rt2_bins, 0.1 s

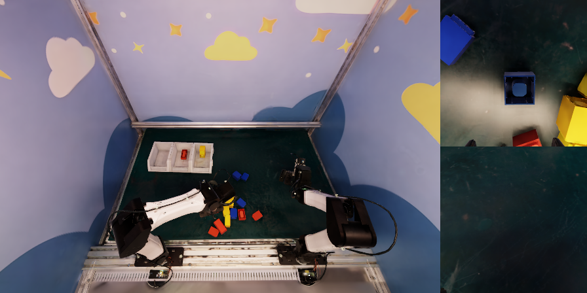R 369 -350 63, 76 -20 -62, -27 -96 -2, 97. L 181 90 89, 24 5 -97, 28 -96 2, 53. Camera -113 48 908, 63 -1 -78, -1 -100 0

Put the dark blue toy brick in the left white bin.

0 128 128 128 128 128 128 1 126 125 127 128 128 128 115
